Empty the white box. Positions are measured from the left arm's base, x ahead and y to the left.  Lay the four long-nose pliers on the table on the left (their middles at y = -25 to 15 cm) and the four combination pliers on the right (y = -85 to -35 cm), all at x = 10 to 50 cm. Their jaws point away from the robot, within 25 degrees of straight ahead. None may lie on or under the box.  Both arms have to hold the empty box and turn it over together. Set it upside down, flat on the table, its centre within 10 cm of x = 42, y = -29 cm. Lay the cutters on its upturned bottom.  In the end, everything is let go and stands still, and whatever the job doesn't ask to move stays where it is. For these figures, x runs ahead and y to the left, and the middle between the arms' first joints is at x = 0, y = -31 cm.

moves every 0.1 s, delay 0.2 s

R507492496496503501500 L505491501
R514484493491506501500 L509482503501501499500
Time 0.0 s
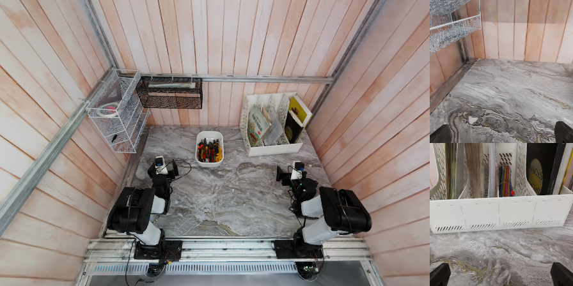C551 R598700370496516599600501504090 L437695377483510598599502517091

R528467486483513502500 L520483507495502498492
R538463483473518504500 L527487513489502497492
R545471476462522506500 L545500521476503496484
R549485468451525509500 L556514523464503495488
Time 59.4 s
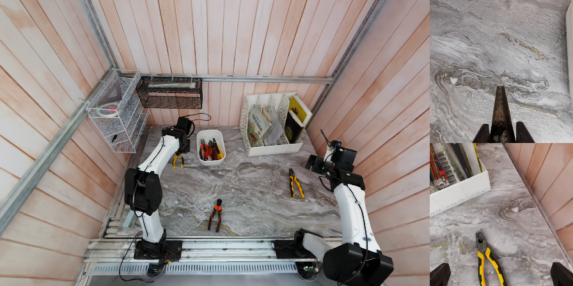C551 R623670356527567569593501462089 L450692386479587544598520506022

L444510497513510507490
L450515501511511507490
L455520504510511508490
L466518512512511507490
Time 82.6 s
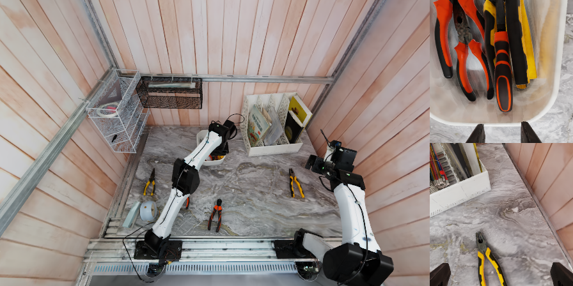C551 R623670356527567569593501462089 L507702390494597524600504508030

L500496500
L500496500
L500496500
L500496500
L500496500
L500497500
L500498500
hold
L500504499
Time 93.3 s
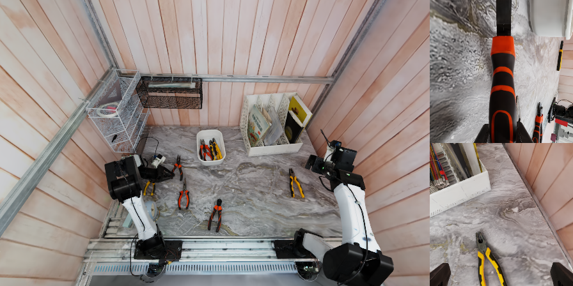C551 R623670356527567569593501462089 L449717366583552518553415497019

L500502497
L500502498
L500502498
L500501499
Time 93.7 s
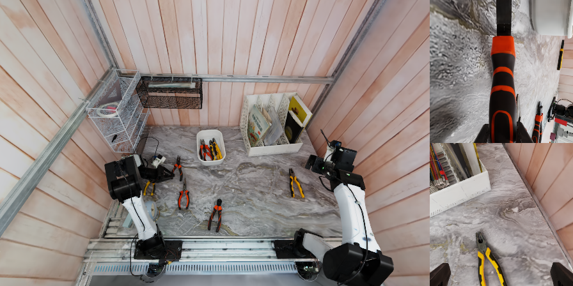C551 R623670356527567569593501462089 L449717365583553517554416498019

L500501499500501500514
L500501499500501500513
L499501499500500500511
L502491506505498496500
L494475509508498496500
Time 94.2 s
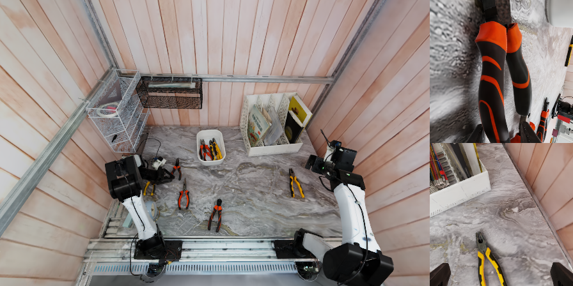C551 R623670356527567569593501462089 L447721362581558511558419502030

L486463508510498496500
L492451514512496501500
L502444520514495506500
L523445527512494512500
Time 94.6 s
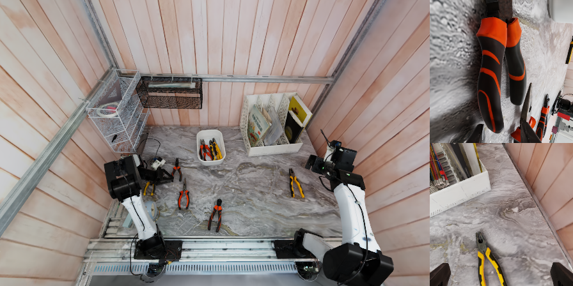C551 R623670356527567569593501462089 L444717362581558513558419500030

L537454533508492514500
L550473540503489517500
L555487546499485520500
L557489552500482523500
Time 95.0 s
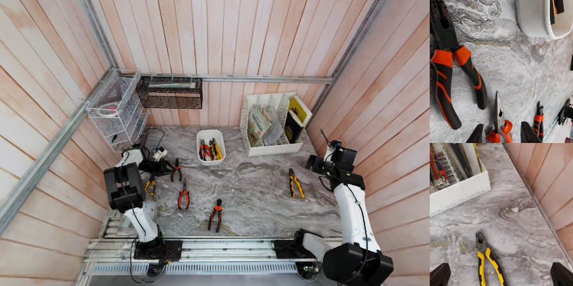C551 R623670356527567569593501462089 L455704368570569518571430494030

L556481559503480525500
L554475567509479526500
L553480567509479526500
L549493558507480525500
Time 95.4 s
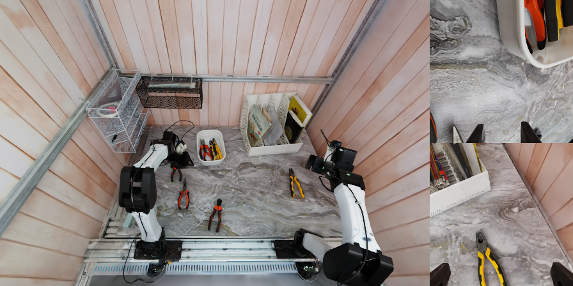C551 R623670356527567569593501462089 L478702379547586521588453500030

L544499550505480524500
L533501539504482521500
L526499532504484518500
L518497524504487513500
